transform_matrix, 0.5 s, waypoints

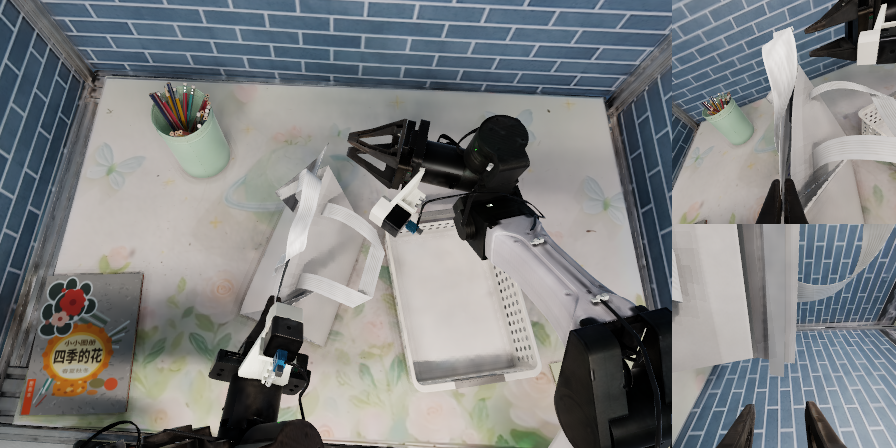R 460 -18 265, 18 98 1, 0 -1 100, 35. L 228 77 263, 95 -5 -29, -14 -94 -32, 3. Camera 147 -1 796, 34 1 -94, 6 -100 1
right matrix: -0.983 0.003 0.184 0.460 0.184 -0.008 0.983 -0.018 0.004 1.000 0.007 0.265; gripper: 0.035
left matrix: 0.260 -0.143 0.955 0.228 -0.345 -0.937 -0.047 0.077 0.902 -0.318 -0.293 0.263; gripper: 0.003

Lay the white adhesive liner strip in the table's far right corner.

right matrix: -0.977 0.001 0.212 0.462 0.212 -0.009 0.977 0.014 0.003 1.000 0.008 0.265; gripper: 0.036
left gripper: 0.000
